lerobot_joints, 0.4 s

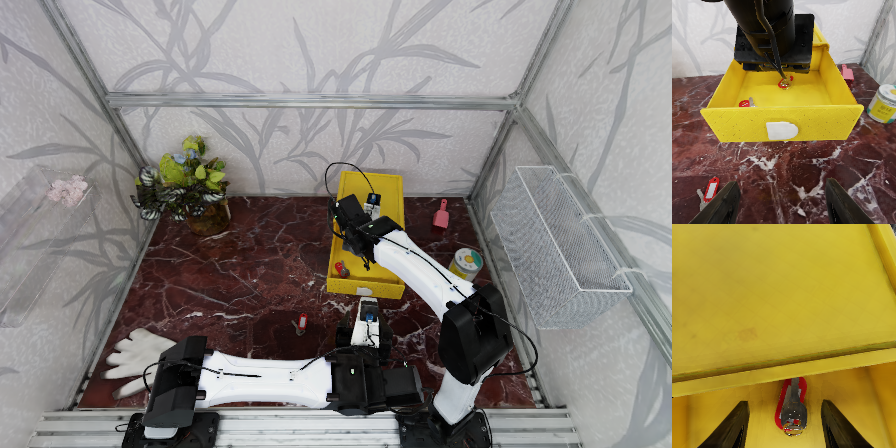R joints 33 101 87 -48 28 39, 407 -145 197, 61 -18 -77, -26 -97 1, 55. L joints -87 115 96 -48 -68 -65, 179 -120 221, 93 -10 -35, -11 -99 -1, 64. Camera -108 -49 898, 63 -1 -78, 0 -100 1
{"right_j1.pos": 32.8, "right_j2.pos": 100.5, "right_j3.pos": 86.9, "right_j4.pos": -47.7, "right_j5.pos": 28.4, "right_j6.pos": 39.2, "right_grip.pos": 60, "left_j1.pos": -86.6, "left_j2.pos": 114.7, "left_j3.pos": 95.6, "left_j4.pos": -48.3, "left_j5.pos": -68.3, "left_j6.pos": -65.2, "left_grip.pos": 70}

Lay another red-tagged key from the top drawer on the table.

{"right_j1.pos": 33.2, "right_j2.pos": 102.5, "right_j3.pos": 85.7, "right_j4.pos": -45.4, "right_j5.pos": 32.8, "right_j6.pos": 43.8, "right_grip.pos": 61, "left_j1.pos": -86.6, "left_j2.pos": 114.7, "left_j3.pos": 95.6, "left_j4.pos": -48.3, "left_j5.pos": -68.3, "left_j6.pos": -65.2, "left_grip.pos": 71}
